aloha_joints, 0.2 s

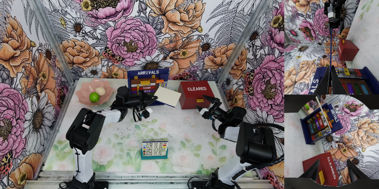R joints -20 97 34 67 -64 -61, 393 -288 204, 72 69 3, 28 -33 90, 70. L joints -25 111 64 47 54 85, 395 -29 228, 20 -98 -1, -8 -1 -100, 3. Camera -140 58 887, 65 -2 -76, -1 -100 2
[-0.431, 1.944, 1.114, 0.825, 0.941, 1.483, 0.03, -0.354, 1.693, 0.595, 1.166, -1.110, -1.062, 0.76]

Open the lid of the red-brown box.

[-0.419, 1.740, 0.980, 0.637, 0.801, 1.207, 0.00, -0.276, 1.630, 0.497, 1.068, -0.667, -0.651, 0.77]
